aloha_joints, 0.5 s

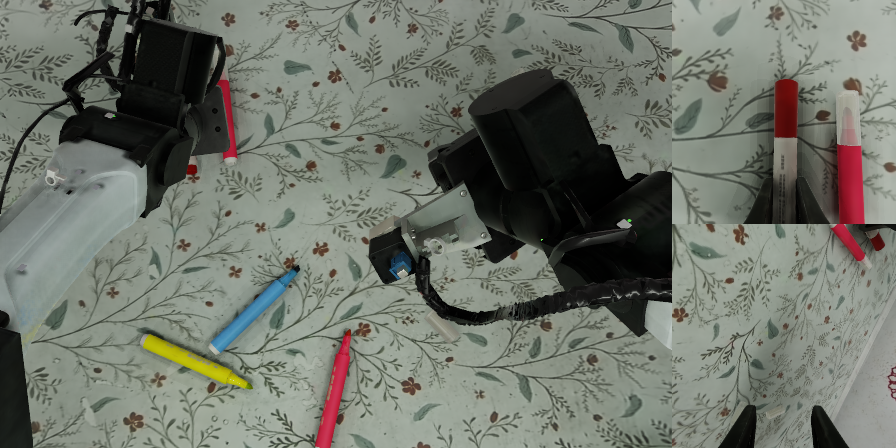R joints 24 87 60 -32 -1 -89, 346 -146 135, 50 23 -83, 76 33 55, 36. L joints -26 132 93 -22 -13 -21, 501 99 18, 53 -2 -85, -4 -100 0, 15. Camera 154 -6 750, 26 -5 -97, -17 -99 0
[-0.451, 2.298, 1.618, -0.383, -0.228, -0.370, 0.16, 0.419, 1.510, 1.045, -0.551, -0.017, -1.555, 0.38]

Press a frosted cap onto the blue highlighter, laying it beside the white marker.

[-0.449, 2.283, 1.641, -0.424, -0.217, -0.360, 0.39, 0.373, 1.580, 1.148, -0.679, 0.009, -1.512, 0.39]
